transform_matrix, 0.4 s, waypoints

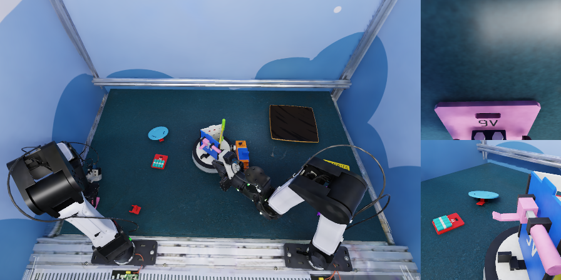R 279 21 114, 66 73 -17, 74 -67 -1, 0. L 153 479 20, -34 3 -94, -10 -99 0, 39. Camera -123 27 847, 57 2 -82, 2 -100 0
right matrix: 0.115 0.743 0.659 0.279 0.120 -0.669 0.733 0.021 0.986 -0.005 -0.166 0.114; gripper: 0.000
left matrix: 0.935 -0.101 -0.341 0.153 -0.096 -0.995 0.032 0.479 -0.342 0.003 -0.940 0.020; gripper: 0.039

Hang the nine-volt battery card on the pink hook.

right matrix: 0.116 0.743 0.659 0.279 0.121 -0.669 0.733 0.021 0.986 -0.005 -0.168 0.114
left matrix: 0.933 -0.097 -0.347 0.153 -0.090 -0.995 0.036 0.479 -0.349 -0.002 -0.937 0.021; gripper: 0.010
